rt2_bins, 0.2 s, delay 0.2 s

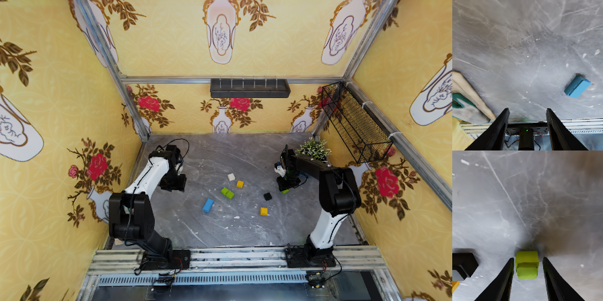R 323 -267 21, 0 -1 -100, 34 -94 1, 45. L 271 281 116, -1 -1 -100, -7 -100 1, 57. Camera -133 58 885, 64 -1 -77, -2 -100 0

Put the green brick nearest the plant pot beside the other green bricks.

0 128 129 128 128 128 128 255 128 128 128 128 128 128 95
